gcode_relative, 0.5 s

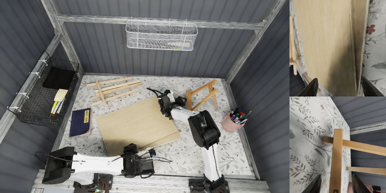R 487 -199 73, 64 -68 -34, 1 -44 90, 45. L 146 101 88, 66 4 -75, -71 -28 -65, 60. Camera -91 33 953, 57 2 -82, 5 -100 1

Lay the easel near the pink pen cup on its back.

T1 G91 G1 X27.6 Y-26.0 Z-18.6 A-2.7 B-2.5 C-0.3 S46.3
T2 G91 G1 X0.0 Y0.0 Z0.0 A0.0 B0.0 C0.0 S59.5
